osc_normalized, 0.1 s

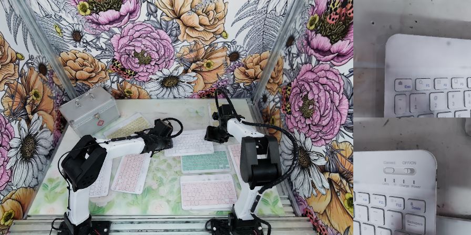R 392 -236 75, 29 31 -91, 1 -95 -32, 40. L 381 -21 58, 52 -29 -80, 1 -94 35, 41. Camera -147 -66 877, 65 0 -76, -1 -100 0

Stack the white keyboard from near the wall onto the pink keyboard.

[-0.047, -0.016, -0.001, 0.002, 0.003, 0.002, 0.15, -0.052, -0.005, -0.014, 0.010, 0.007, -0.002, 0.14]
